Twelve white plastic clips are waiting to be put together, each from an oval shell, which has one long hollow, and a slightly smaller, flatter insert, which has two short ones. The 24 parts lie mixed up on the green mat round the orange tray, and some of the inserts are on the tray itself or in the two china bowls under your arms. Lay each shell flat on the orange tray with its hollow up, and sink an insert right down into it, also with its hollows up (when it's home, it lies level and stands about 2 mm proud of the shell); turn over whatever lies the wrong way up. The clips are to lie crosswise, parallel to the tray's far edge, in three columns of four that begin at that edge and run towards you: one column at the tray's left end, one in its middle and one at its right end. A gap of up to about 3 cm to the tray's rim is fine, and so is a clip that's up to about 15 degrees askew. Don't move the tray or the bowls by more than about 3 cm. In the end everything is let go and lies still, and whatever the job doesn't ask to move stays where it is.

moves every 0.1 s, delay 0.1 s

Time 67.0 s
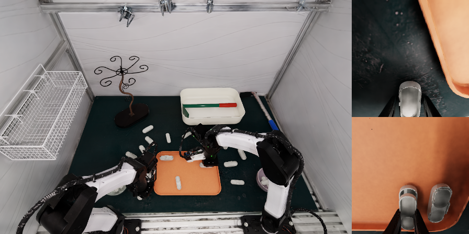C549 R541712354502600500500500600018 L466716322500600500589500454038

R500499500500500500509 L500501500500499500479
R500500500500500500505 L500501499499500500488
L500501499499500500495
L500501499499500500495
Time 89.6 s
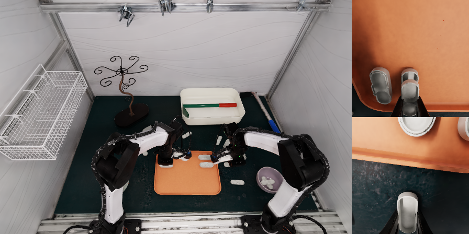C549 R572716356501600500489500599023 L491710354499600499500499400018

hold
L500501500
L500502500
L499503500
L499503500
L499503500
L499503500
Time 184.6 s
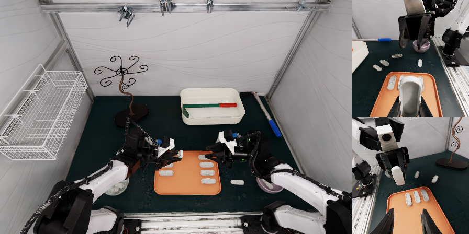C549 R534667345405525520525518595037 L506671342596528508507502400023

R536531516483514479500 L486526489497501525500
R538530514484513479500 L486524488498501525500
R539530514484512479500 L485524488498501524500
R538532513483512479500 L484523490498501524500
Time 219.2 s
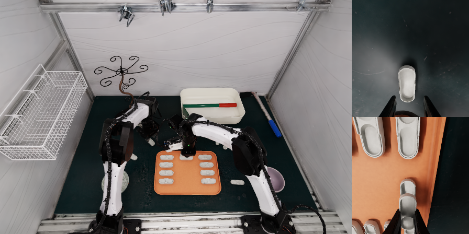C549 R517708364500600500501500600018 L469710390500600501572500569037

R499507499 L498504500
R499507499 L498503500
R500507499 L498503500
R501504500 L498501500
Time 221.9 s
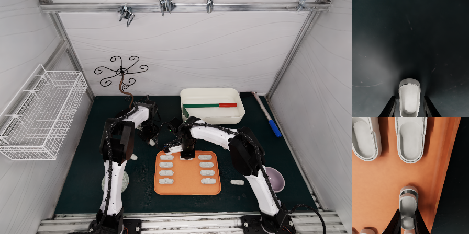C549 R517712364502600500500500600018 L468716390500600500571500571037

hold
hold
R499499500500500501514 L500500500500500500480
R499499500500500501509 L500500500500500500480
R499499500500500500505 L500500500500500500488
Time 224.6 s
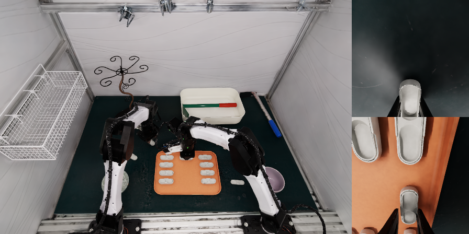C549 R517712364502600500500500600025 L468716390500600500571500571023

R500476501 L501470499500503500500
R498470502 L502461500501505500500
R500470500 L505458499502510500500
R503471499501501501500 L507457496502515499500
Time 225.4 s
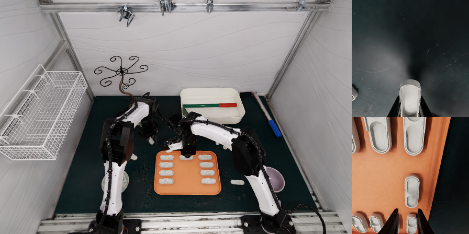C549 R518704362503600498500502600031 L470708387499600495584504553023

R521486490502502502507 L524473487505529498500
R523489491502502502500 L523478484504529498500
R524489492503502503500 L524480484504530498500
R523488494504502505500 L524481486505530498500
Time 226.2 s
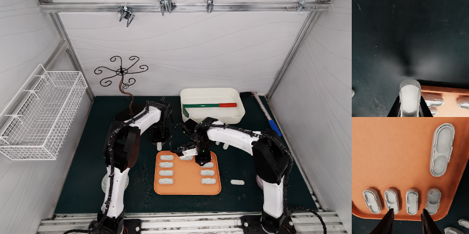C549 R535703352505600496503503600038 L483706377498600494600502500023

R524492493504500504500 L526480489506529496500
R524492493504500504500 L525481488506529496500
R524493492504500504500 L525480488505529496500
R524493492504500504500 L526480488505529496500
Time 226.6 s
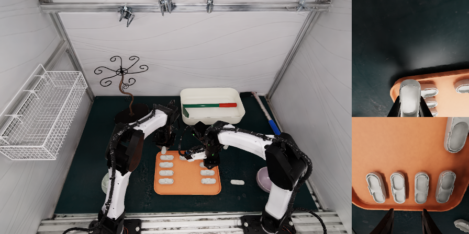C549 R544703348504600497504503600038 L490706372498600495596501473023

R524494492504500503500 L526480488505529496500
R524494491503500503500 L526481487505529496500
R524494491503500503500 L526481487505529496500
R525495491503500503500 L526480487505529496500
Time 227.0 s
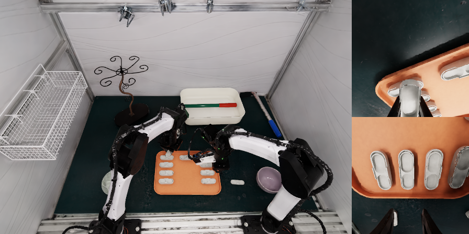C549 R553703344504600497505503600038 L497706367497600495585500448023

R525496490503500503500 L526480487505529496500
R525496490503500503500 L526481487505529495500
R525497489503500503500 L526481487505529495500
R525497489503500503500 L526481487505529495500
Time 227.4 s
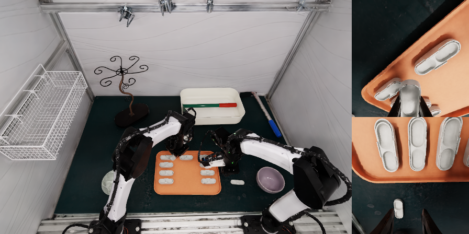C549 R562703339503600497507502600038 L504706362497600495568499426023

R524497489503499502500 L525480488505529495500
R523497490503499502500 L524480488504529495500
R520499491502499502500 L522482491504529495500
R519501492 L521484493504529495500
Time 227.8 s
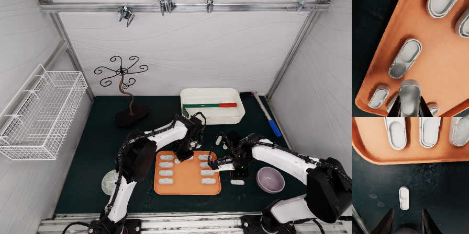C549 R570703335502600499508501600038 L510706357497600495545497411023

R515506493 L519488495504530495500
R512510494 L518493497504530495500
R507512497502499502500 L515498499504526495500
R503512501503500502500 L512502500504522496500
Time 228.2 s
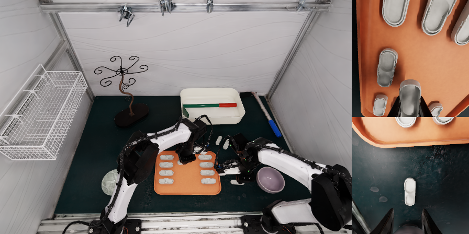C549 R575706332503600497508503600038 L514706355498600497520497402023

R500510504504500502500 L508504500503517497500
R499506505504500502500 L508501501503512497500
R499505505503500502500 L507501502503510498500
R500506504503500502500 L507502501502509498500
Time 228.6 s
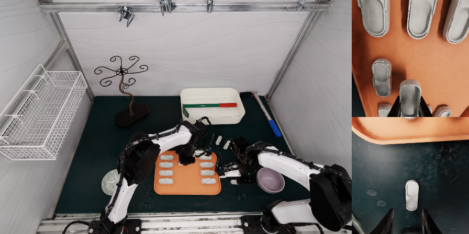C549 R575709332502600498508502600038 L515709355499600498508498400023

R500508503 L506505500502508498500
R500507502 L505504499502507499500
R499506503 L505504499501505499500
R499505504 L506503500502504499500
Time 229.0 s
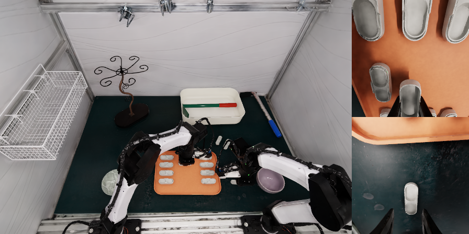C549 R575711332502600499508501600038 L515710355499600498502498400023

R500504502 L506501500501503499500
R500503502 L505500500
R500502501 L505499499
L506497500
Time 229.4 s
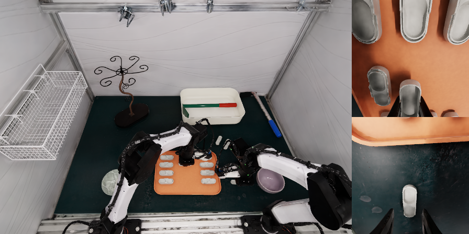C549 R575711333501600500508500600038 L515712355499600498502498400023

L506497500
L506497500
L505497500
L504497501
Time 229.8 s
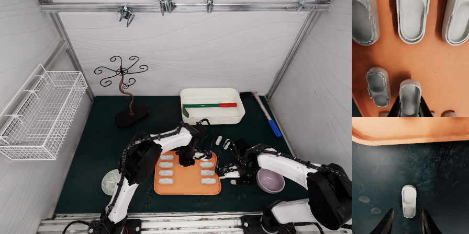C549 R575712333501600500508500600038 L515712354499600498500498400023

L503497502
L503497502
L502497502
L502497502
L502497501
L501498501
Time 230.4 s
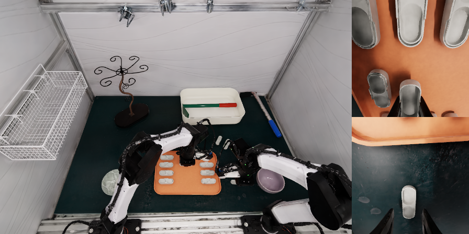C549 R575712333501600500508500600038 L516711354500600499500499400023

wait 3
R500501500 L500501500
R500503500 L500503500
R500505501 L500505500
R500507501 L499507499
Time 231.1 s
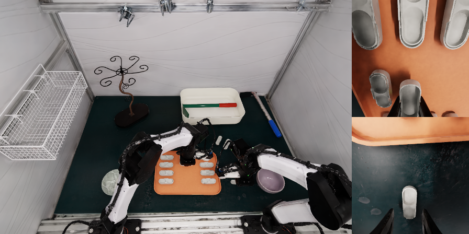C549 R575713332501600500508500600038 L516711355500600500500500400023

R500507502 L499509498
R499508501 L498511497
R499508501 L496513496
R499509501 L495515495
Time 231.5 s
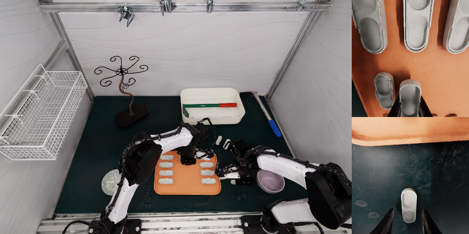C549 R575714333501600500508500600038 L517711356502600501500501400023

R499507501 L494514495
R499505501 L494513495
R499502501 L494512495
R500502500 L494511495
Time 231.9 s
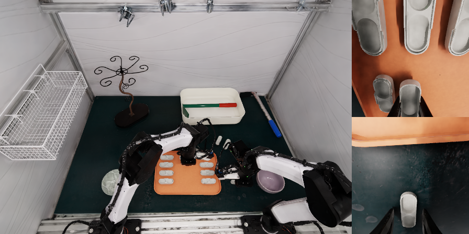C549 R575715333500600501508499600038 L518712356502600501500501400023

R500502500 L494511495498499502500
R500502500 L494511494498499502500
L495509495
L497505497
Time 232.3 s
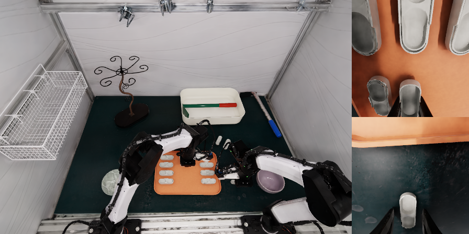C549 R575716333501600500508500600038 L516714354501600500500500400023

hold
hold
hold
hold
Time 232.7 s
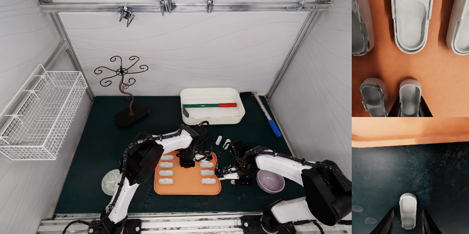C549 R575716333501600500508500600038 L516715354501600500500500400023

hold
R500500500500500500473 L500499500500500500514
R500500500500500500473 L500499500500500500510
R500500500500500500485 L500499500500500500506
R500500500500500500495
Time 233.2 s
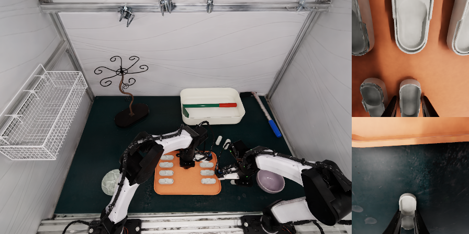C549 R575716333501600500508500600018 L516715354501600500500500400034

R500500500500500500495
R500500500500500500495
R500497500500500500505 L500496500
R500495500 L500494500
R500488500 L500487500
R500480500 L501480500
R498471501 L501471501501498500500
R497466502 L503464503501495499500
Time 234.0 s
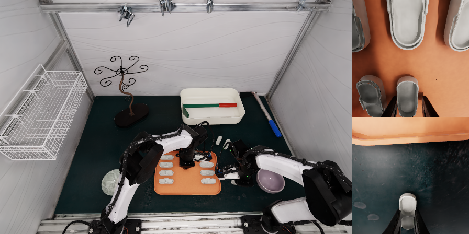C549 R575713333501600500508500600018 L515714354499600498500498400034

R495467501 L501461503502490499500
R495470499 L499461502502485498500
R491477499 L494466501502480499500
R488482499499500499500 L491470502502475498500
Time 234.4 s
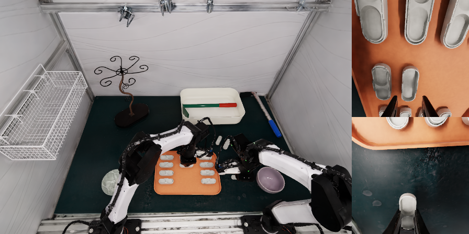C549 R573705335500600501507499600018 L515707354499600498512498401034

R484488501 L488476504502473498505
R482493503 L484480507503471498505
R479495506499501499500 L477484508502470499500
R477496508 L472488507502469499500
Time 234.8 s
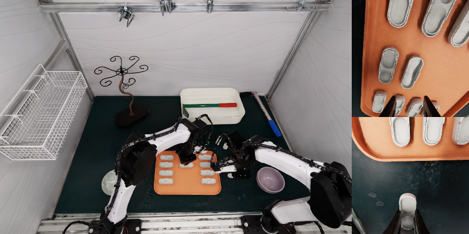C549 R568703336501600500504500600018 L512704355499600498537499407037

R475495509 L470489507502469499500
R475495510 L469489508503470498500
R474495510 L471488511504470498500
R474495511 L472488512504470497500
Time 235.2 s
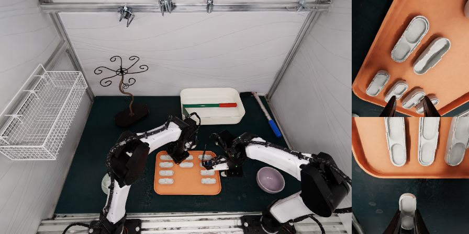C549 R560703338502600499503501600018 L501704355497600496563499422037

R474496511502502500500 L472489512505470497500
R474496511 L471490511504471498500
R473496511 L471490511504471498500
R473495512 L472490512504471498500
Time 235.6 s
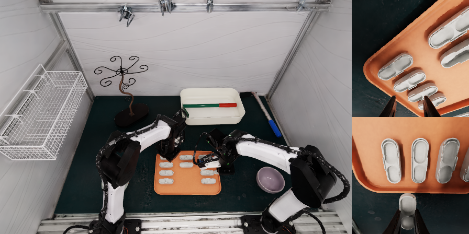C549 R553703341502600499502501600018 L491704358498600497583500444037

R473495512502502501500 L472491511504471498500
R474496511 L471491511504471498500
R475496510501501500500 L471491511505471498500
R474497509 L471491510504471499500
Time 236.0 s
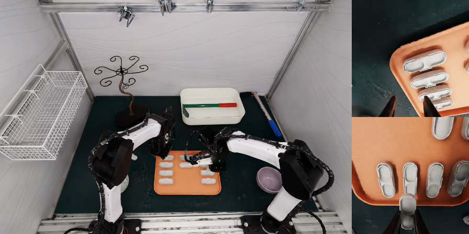C549 R544703344501600500502500600018 L481704360498600497595501470037

R474497509 L471491510504471499500
R475497508 L471491510504471499500
R476496507 L470492509504471499500
R476496507500501499500 L470492509504471499500
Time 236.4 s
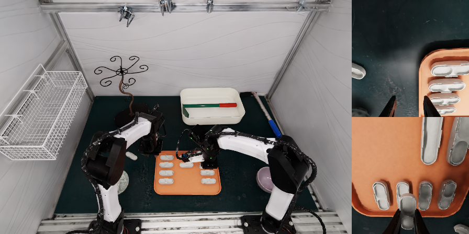C549 R536703348500600500501500600018 L471704362499600497600501499037

R476496507 L470492509504471499500
R476497506 L470492509504471499500
R476498506 L470492509504471499500
R476498506 L470492509504472499500
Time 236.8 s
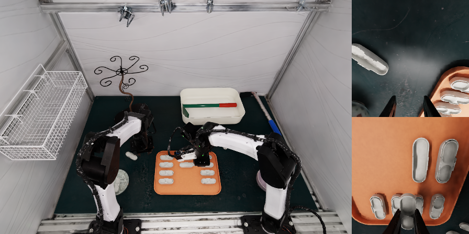C549 R528703350500600501500499600018 L461704364499600497596502528037

R477498506500501498500 L471492509504472499500
R479498505 L472492508504472500500
R482498504 L476493507503471500500
R485498503 L478495506503471500500
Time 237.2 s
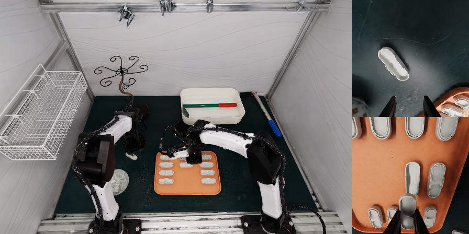C549 R520703353500600501499499600018 L452704366500600497584502553037

R488499502500501498500 L482499506503471500500
R490501501 L484504506503471500500
R493506500 L489509504503474500500
R495509500 L493511503502478500500
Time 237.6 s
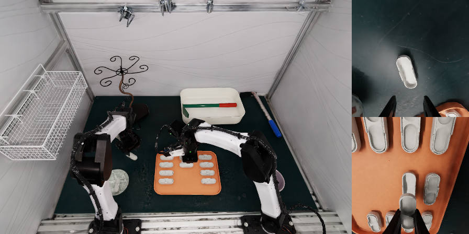C549 R517704354501600500499500600018 L447705367500600499567501574037

R496509500 L495510503501483500500
R496509500501500499500 L497509504501487500500
R496510500 L496510503501490500500
R497511500 L497511501500492500500
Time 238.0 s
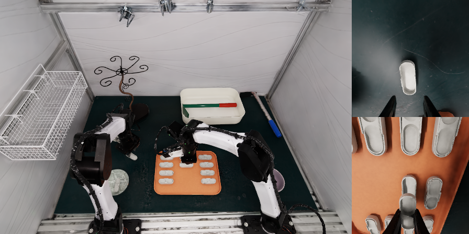C549 R517706354501600500499500600018 L447707367500600500556500583037

R498512499 L497510501500493500500
R499512499 L497509501500495500500
R499511499 L497508501500496501500
R499509499 L497507500
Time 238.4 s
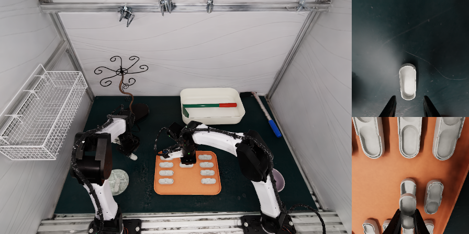C549 R517708354501600500499500600018 L447709367500600501552499585037

R499507499 L497505500
R499506498 L496504500
R499505498 L496504499
R500505498 L496503499
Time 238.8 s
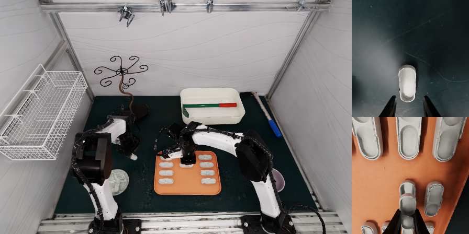C549 R516709354501600500499500600018 L447710368500600501551499586037

R500504498 L497503499
R501503500 L497502499
L497501499
L497500500
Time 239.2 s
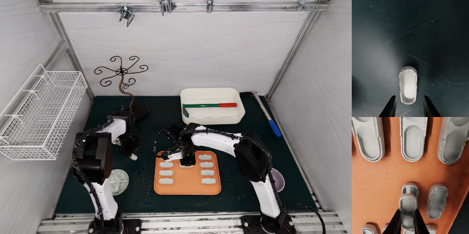C549 R516710354502600500498500600018 L447711367500600500551500586037

hold
hold
hold
hold
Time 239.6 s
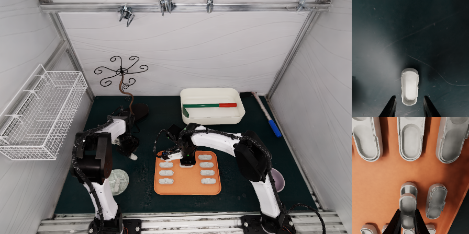C549 R516710354502600501499499600018 L446711367499600500550500586037

hold
R500500500 L500502500
R500502500 L500505500
R500503500 L500507500
R500504500 L500509500
R500504500 L500509500
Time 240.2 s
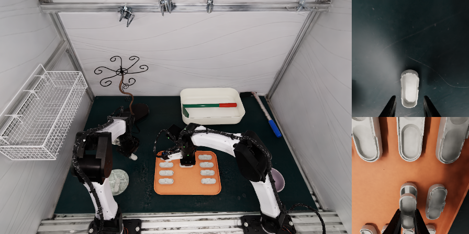C549 R516710354502600501499499600018 L446712367499600500550501586037

R500504500500501500500 L499509501
R500504501 L499508501
R500504500 L500508501
R500503500 L500506500
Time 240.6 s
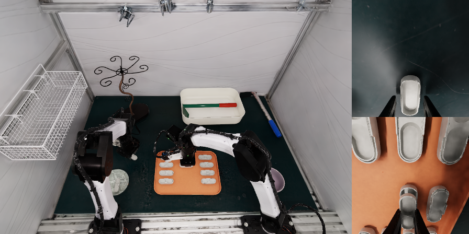C549 R516711354502600501500499600018 L446715367499600500550501586037

L500504500
hold
hold
hold
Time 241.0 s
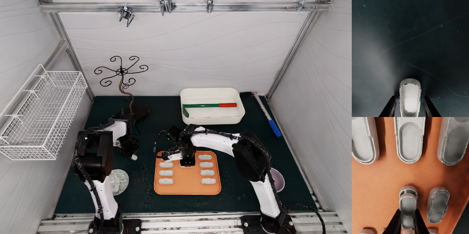C549 R516712354502600501500499600018 L446716368499600500550500586037

hold
R500500500499500500514 L500500500499500499480
R500500500499500500509 L500500500499500499480
R500500500500500500505 L500500500500500499488
